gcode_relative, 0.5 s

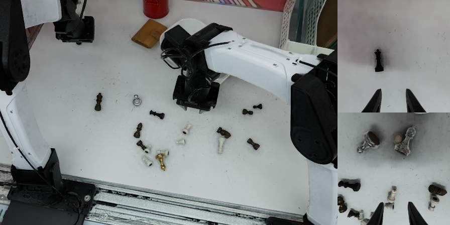R 261 2 71, 2 1 -100, -6 -100 -1, 34. L 453 364 66, 46 11 -88, 18 -98 -2, 36. Camera -121 3 717, 48 8 -87, 17 -98 1

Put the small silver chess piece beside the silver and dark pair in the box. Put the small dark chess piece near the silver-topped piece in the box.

T1 G91 G1 X-22.1 Y5.0 Z-11.7 A-1.1 B1.5 C-8.2 S34.9
T2 G91 G1 X-2.3 Y11.8 Z-4.0 A-0.7 B-0.1 C2.8 S37.2
